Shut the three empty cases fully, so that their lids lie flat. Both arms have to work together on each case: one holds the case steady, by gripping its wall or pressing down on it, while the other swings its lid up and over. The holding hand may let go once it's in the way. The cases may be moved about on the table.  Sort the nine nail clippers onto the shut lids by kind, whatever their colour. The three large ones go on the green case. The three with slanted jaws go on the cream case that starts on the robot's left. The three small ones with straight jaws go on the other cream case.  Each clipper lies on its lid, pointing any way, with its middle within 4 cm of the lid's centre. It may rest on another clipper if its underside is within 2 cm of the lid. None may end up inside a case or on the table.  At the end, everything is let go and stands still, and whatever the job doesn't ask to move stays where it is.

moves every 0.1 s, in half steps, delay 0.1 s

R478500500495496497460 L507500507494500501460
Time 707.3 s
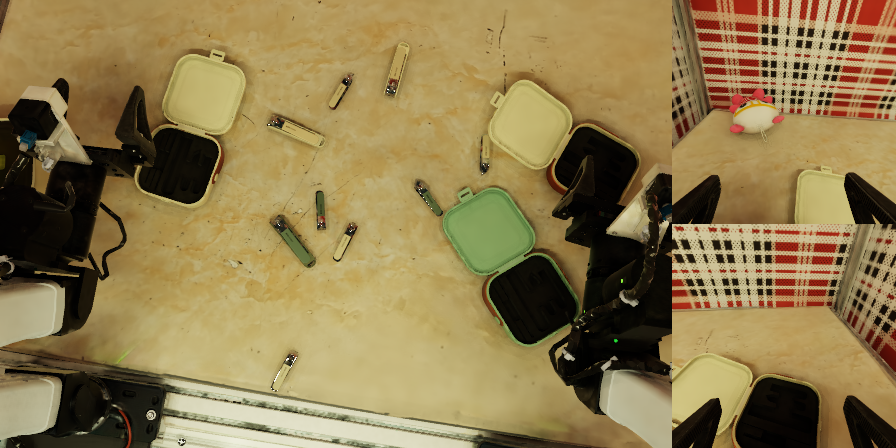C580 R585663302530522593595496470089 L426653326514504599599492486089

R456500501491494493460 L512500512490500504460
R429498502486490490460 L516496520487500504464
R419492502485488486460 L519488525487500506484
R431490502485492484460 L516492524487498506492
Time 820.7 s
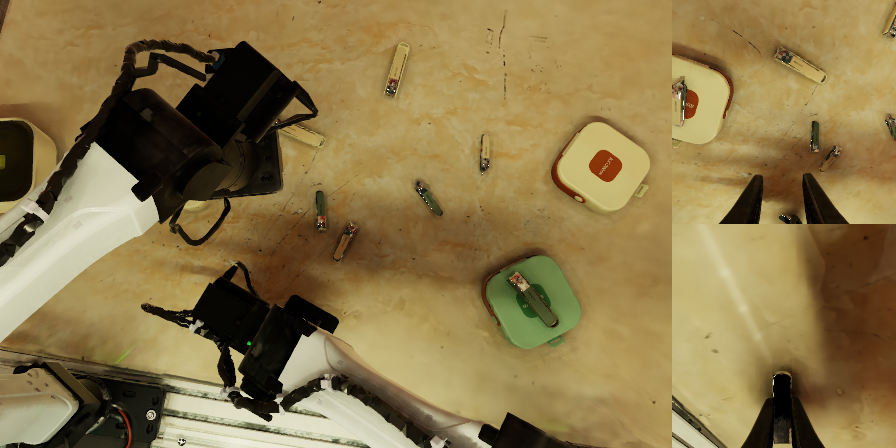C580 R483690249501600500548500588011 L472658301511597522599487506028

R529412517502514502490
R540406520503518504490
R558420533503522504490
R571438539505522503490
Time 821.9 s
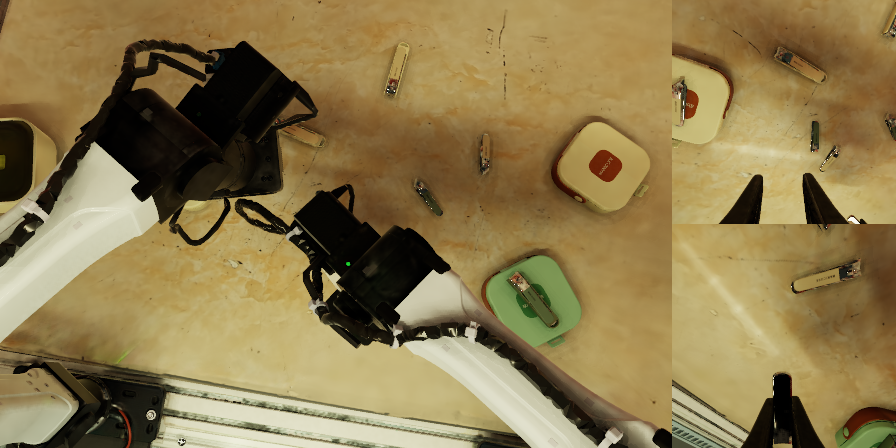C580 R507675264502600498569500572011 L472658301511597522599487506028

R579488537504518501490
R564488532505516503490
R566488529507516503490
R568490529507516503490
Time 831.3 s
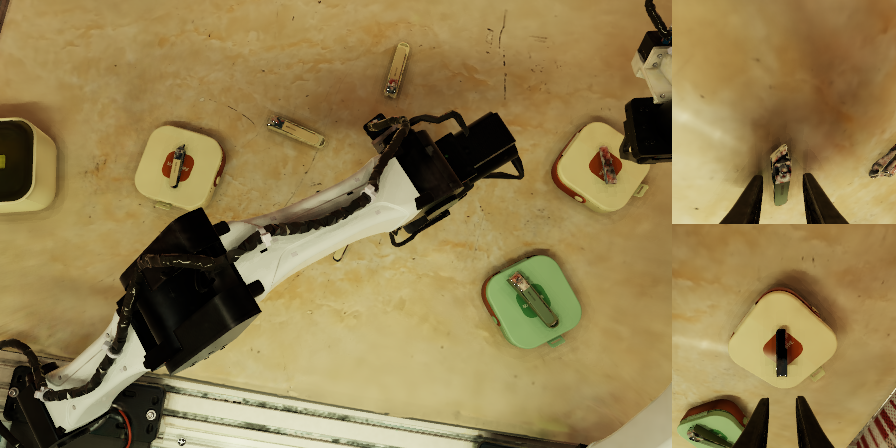C580 R589667309501600500600499506022 L529691300520597514578476557020

R439504490498500500508 L500498502500500500489
R418502485 L500498500500500500489
R403494488 L500498500500500500489
R401480492508500499500
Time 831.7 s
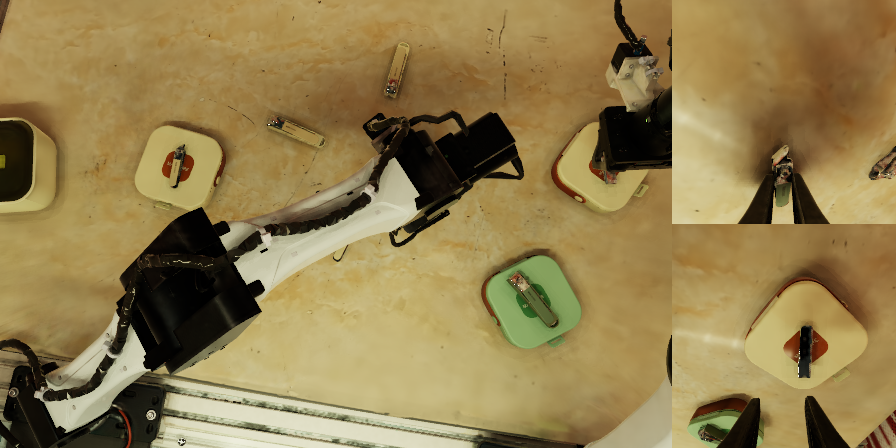C580 R581671306500600495600500506032 L528691300519597515578476557012

R424474497510502500500
R426476494508504501500 L500480500
R422480493508506501500 L500460500500502500490
R428486492506504501500 L500452500
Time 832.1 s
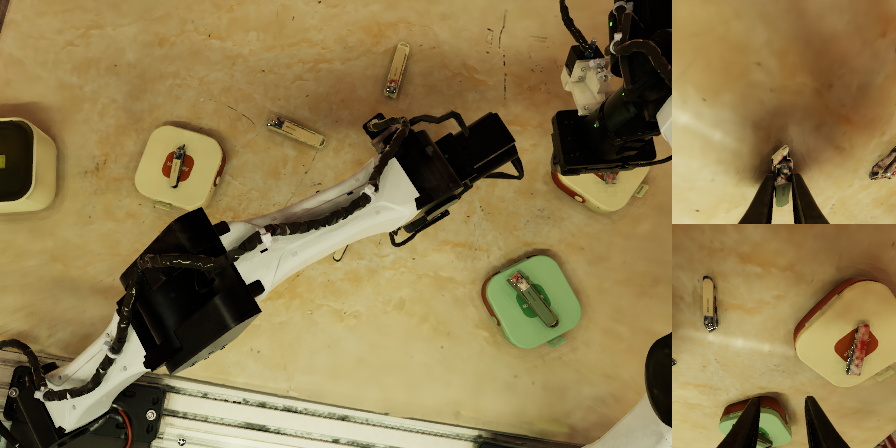C580 R569670305501600496600499508032 L528691300519597514578476557012

R419484489506502501500 L487432504500510498490
R419482491506504501500 L470418503500516498490
R427482490506504501500 L464410502500518498490
R427482490506504501500 L444406507501522494490
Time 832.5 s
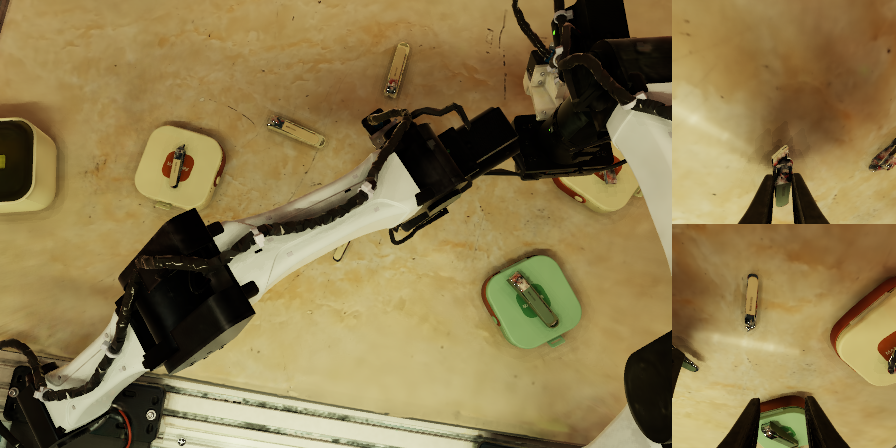C580 R557670304502600496600499508032 L526687300516598513581479555012

R429484490506504501500 L428416508501524494490
R427484488506504501500 L416434504499528496490
R446484491507504503500 L446450505501524492490
R444484491507504503500 L450460504501526492490
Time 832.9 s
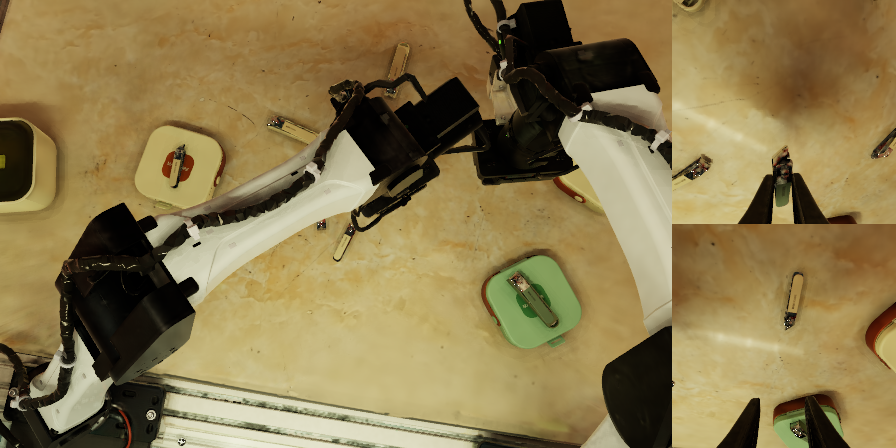C580 R546670302502600496600498508032 L513679302515598510585481549012

R442482492507504503500 L448466505502530489490
R430482492505504503500 L434466505500534490490
R440482494505502503500 L451460510504526487490
R439482496505502503500 L454456514506528485490
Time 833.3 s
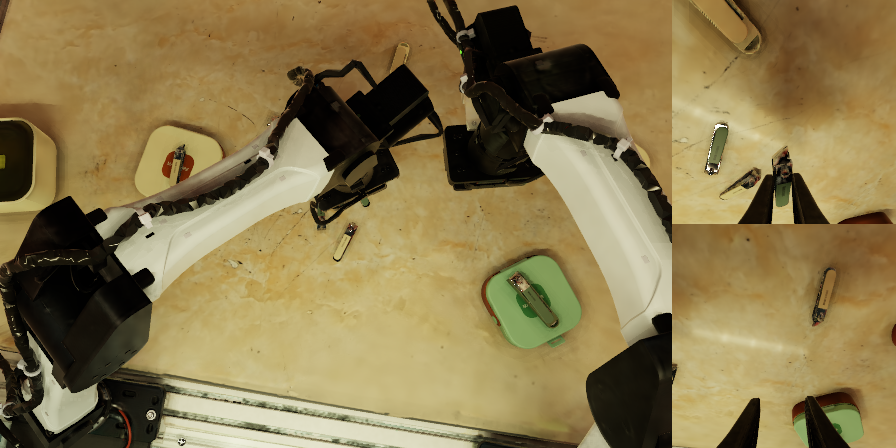C580 R537669301502600497600498508032 L501680302514599506590484540012

R438490494 L451460508506532485490
R428494492 L436464505504536487490
R439498490 L453464508504528487490
R439504488 L451464512504528487490
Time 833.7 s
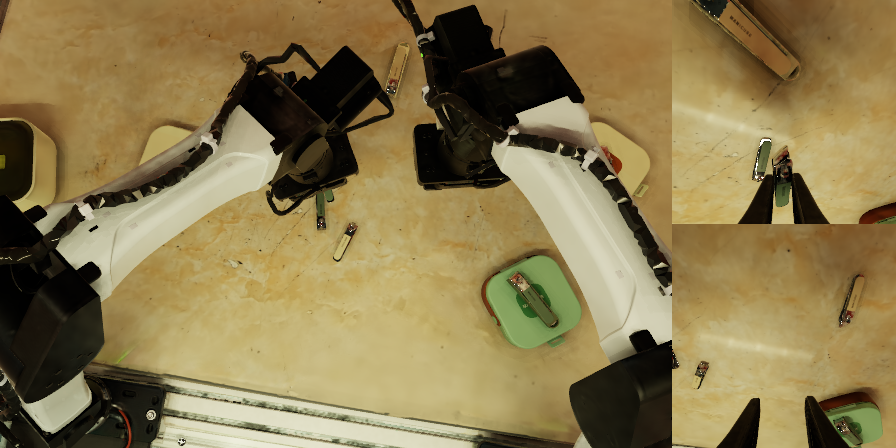C580 R528667301501600501600499508032 L490679303516599503594484530012

R441506486 L449468509504532487490
R431506487 L432470504504536487490
R441506488 L448468505504528487490
R441506486 L448468507506530487490
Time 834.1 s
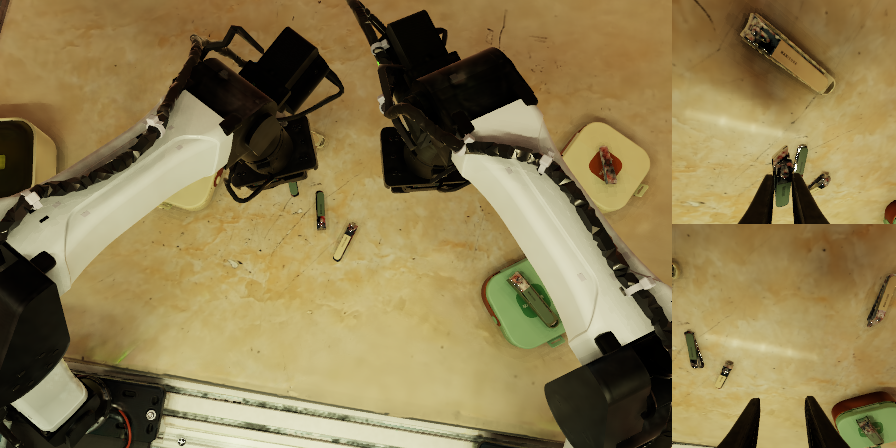C580 R519667300501600501600499508032 L479678305518598501596483520012

R441506486 L446470505506532487490
R431506485 L431474502502536487490
R443506485 L448472503504528489490
R444512481 L448474503504528489490
